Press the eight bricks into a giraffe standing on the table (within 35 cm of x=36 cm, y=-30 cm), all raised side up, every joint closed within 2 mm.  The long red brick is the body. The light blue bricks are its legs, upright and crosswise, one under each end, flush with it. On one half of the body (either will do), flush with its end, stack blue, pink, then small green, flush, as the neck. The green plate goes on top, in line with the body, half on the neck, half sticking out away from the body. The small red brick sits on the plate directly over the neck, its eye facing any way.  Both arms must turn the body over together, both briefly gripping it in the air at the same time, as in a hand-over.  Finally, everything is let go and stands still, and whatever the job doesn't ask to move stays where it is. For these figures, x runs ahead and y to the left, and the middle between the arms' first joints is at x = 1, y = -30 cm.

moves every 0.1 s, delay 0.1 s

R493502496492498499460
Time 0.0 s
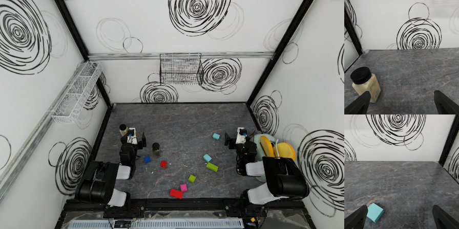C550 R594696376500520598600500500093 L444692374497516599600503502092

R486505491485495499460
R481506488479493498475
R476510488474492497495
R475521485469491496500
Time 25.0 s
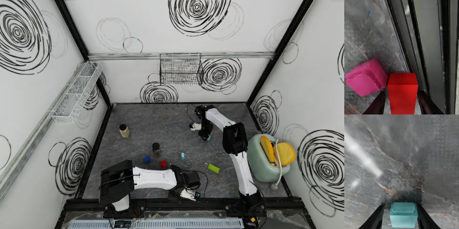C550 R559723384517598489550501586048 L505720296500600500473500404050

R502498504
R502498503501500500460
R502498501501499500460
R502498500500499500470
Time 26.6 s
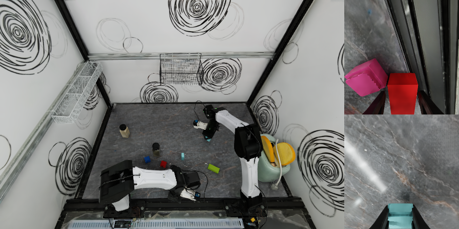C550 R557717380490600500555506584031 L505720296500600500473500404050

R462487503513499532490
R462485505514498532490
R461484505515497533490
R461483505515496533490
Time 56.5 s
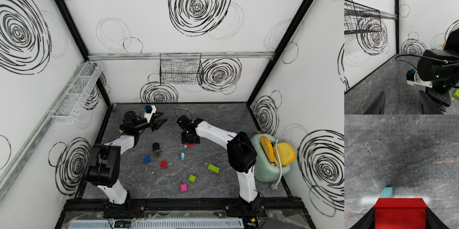C550 R527709370503597524600497500063 L489662382591501541541497409049

R484445479
R480460466
R479477459497501498490
R479496461497502498490
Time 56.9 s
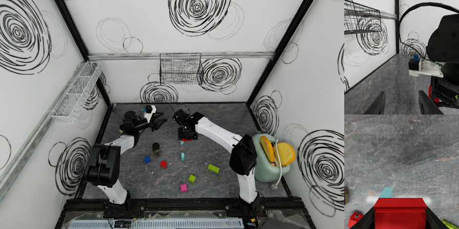C550 R520694366500597526600499503063 L489662382591501541541497409049

R480505467498503499490
R483511473499504499490
R491510482499504499490
R494514490500504499490
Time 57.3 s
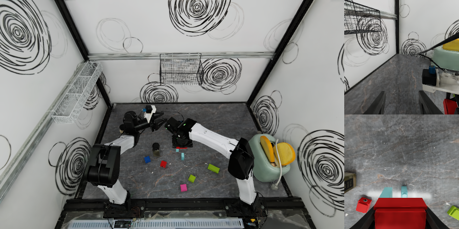C550 R512696354501597523600498504063 L489662382591501541541497409049

R496517496501503500490
R496520497
R495518496
R493512498
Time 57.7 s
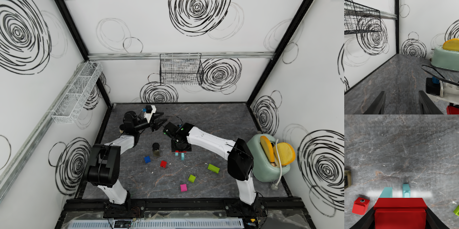C550 R512701352502597522600497502063 L489662382591501541541497409049

R494510500
R496509501
R498511500
R499513499
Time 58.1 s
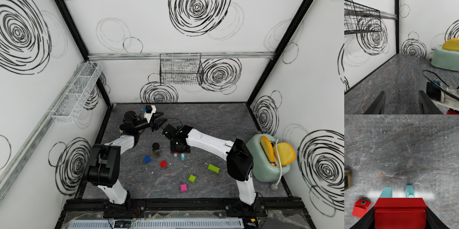C550 R510704351501597523600499502063 L489662382591501541541497409049

R498513499
R498509500
R498507500
R499505500
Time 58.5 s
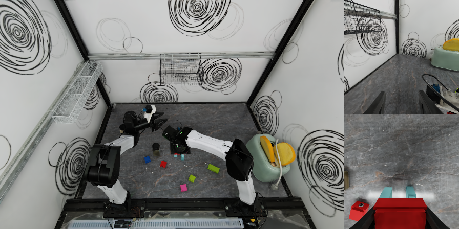C550 R510706351500597523600499501063 L489662382591501541541497409049

R500505499
R500505499
R500505499
R500505499
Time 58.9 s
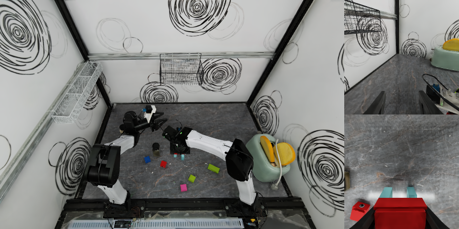C550 R510706351500597524600499501063 L489662382591501541541497409049

R500505499
R501505500
R501505500
R501504500
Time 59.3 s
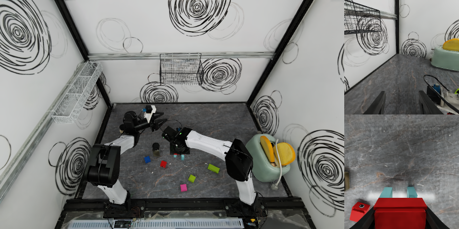C550 R510706351501597524600499501063 L489662382591501541541497409049

R500502500
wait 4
R500500499
R499501498
R499503496
R499504495
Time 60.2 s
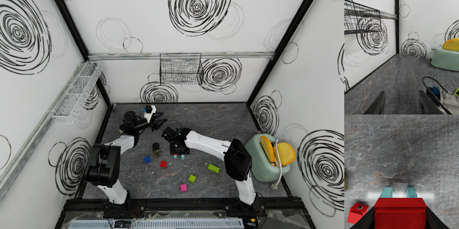C550 R510707351502597524600498501063 L489662382591501541541497409049

R499507495
R499507496
R499505498
R499503499
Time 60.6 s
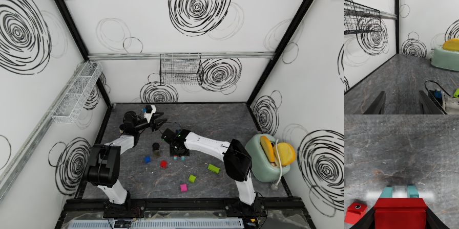C550 R510709349502597523600497501063 L489662382591501541541497409049

hold
hold
hold
R501505499500500499490
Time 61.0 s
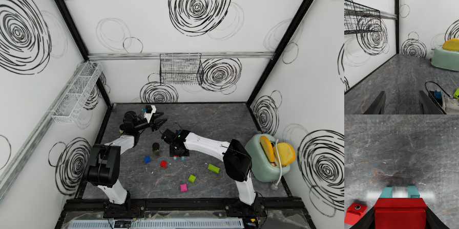C550 R510709349502597523600498501063 L489662382591501541541497409049

R502510499499500498490
R501510499498500497490
R501510500498500497490
R502510498497500498490
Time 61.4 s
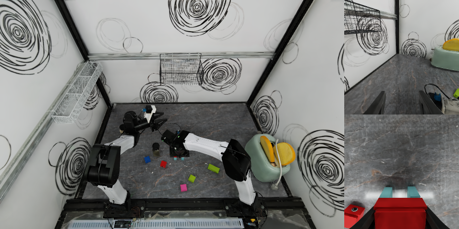C550 R510711349503597523600496501063 L489662382591501541541497409049

R502514496496500498490
R505525490492500496490
R508535484488500494490
R511544479485501493490
R514552475482501491490
R514551475483501491490
R514548476483501491490
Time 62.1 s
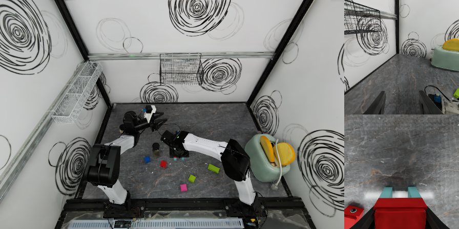C550 R510712349504597523600496501063 L489662382591501541541497409049

R515548476483500491490
R515548476483500491490
R511535483488500494490
R508523490493500496490
R504511496497499498490
R501498502501499501490
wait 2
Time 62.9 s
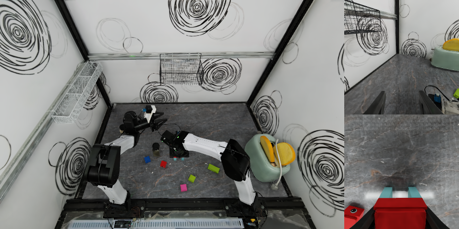C550 R510712349504597523600496500063 L489662382591501541541497409049

hold
hold
hold
hold
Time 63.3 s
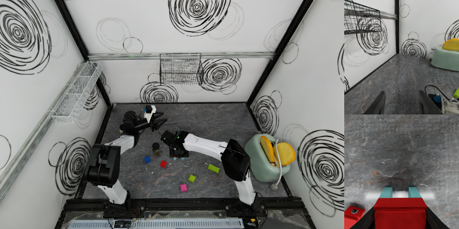C550 R509712349503597524600497500063 L489662382591501541541497409049

hold
hold
hold
R500500499499500500523
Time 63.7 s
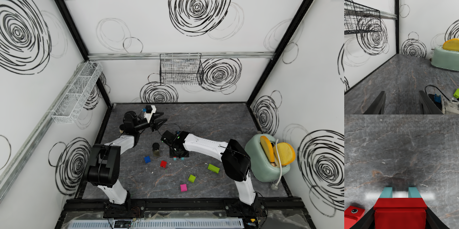C550 R509712349503597524600497501063 L489662382591501541541497409049

R500500499499500500523
R500500499499500500520
hold
R500498501
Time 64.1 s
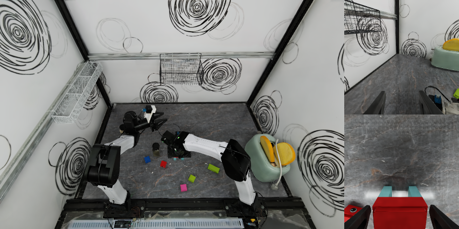C550 R509712349503597522600497502084 L489662382591501541541497409049

R500498501
R499483502
R499469502
R489469491502505501500
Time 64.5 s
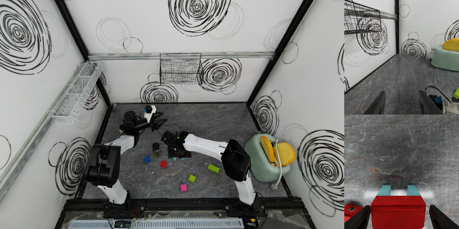C550 R510711348504598522600496502084 L489662382591501541541497409049

R480477479504509502500
R479488471503512501500
R473499468504514500500
R470506473504517500500
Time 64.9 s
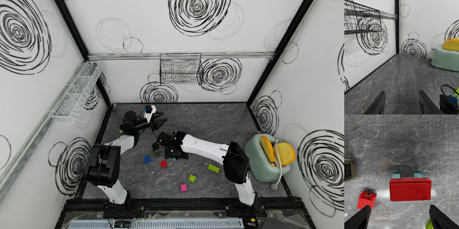C550 R503704341503597523600498496084 L489662382591501541541497409049

R471515479505518499500
R481516485504515498500
R484513495504514499500
R484507505504512500500
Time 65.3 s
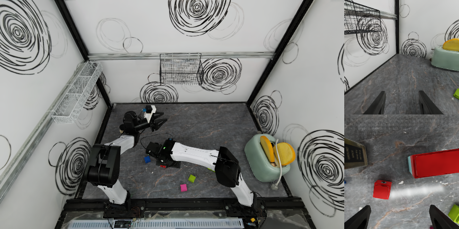C550 R495708334506597524599498485084 L489662382591501541541497409049

R481506510505511500500
R484508507504509499500
R489509504503508497500
R494507501502505497500
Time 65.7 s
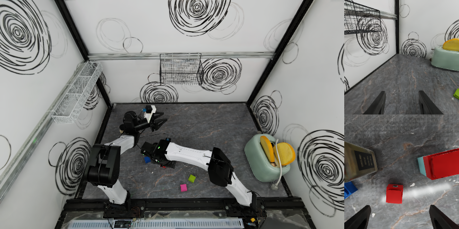C550 R488710337506596526597501475084 L489662382591501541541497409049

R496507501502504497500
R498508501503504497500
R496510502503504497500
R495512502503504498500
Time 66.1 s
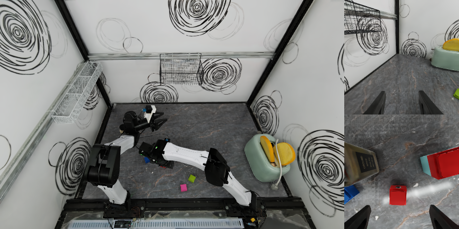C550 R487711337507596526596500472084 L489662382591501541541497409049

R495513502503503498500
R497509502503503498500
R496506502503502498500
R496504501503501499500
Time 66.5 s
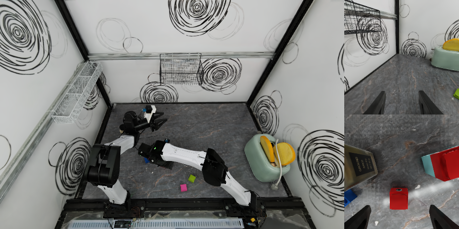C550 R487713338509596526595499470084 L489662382591501541541497409049

R498504501503501498500
R499505500502501498500
R499505500502501498500
R499504500
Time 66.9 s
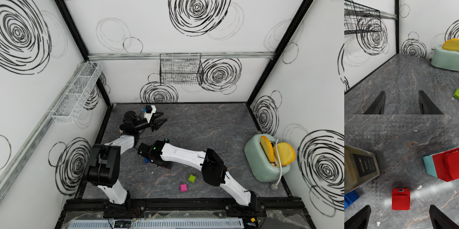C550 R486713338509596526595499470084 L489662382591501541541497409049

R500503500
hold
hold
hold
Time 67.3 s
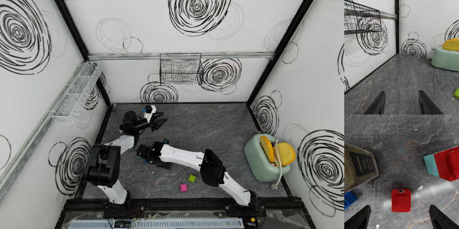C550 R486714338511596528595498469084 L489662382591501541541497409049

R500506500500500500464
R500511500500499501464
R500514499500499500481
R501516499
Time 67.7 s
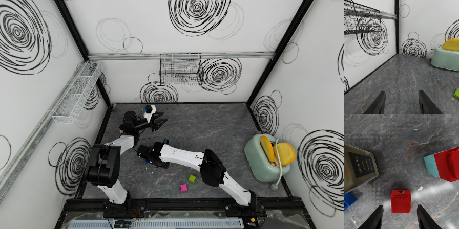C550 R486715338511595528595498469049 L489662382591501541541497409049

R498512500
R498513500
R498513500
R499514500
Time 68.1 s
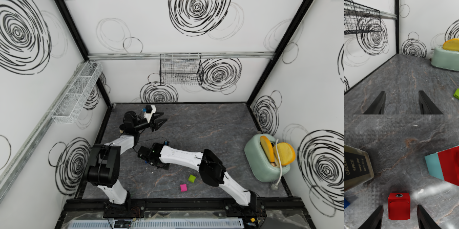C550 R487718338511595528595498469049 L489662382591501541541497409049

R499515499
R499513499
R499510500
R499508499
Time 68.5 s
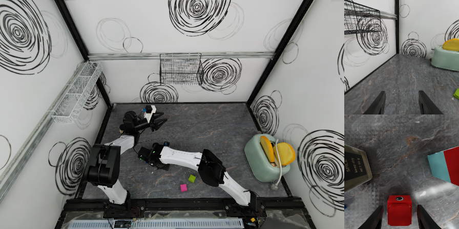C550 R486720338511595528595498469049 L489662382591501541541497409049

R500508499
R501508499
R501507499
R501506499
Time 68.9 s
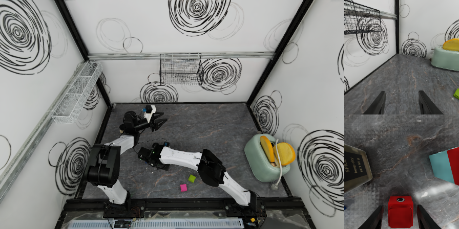C550 R486721338511595528595498469049 L489662382591501541541497409049

R499503499
hold
hold
hold
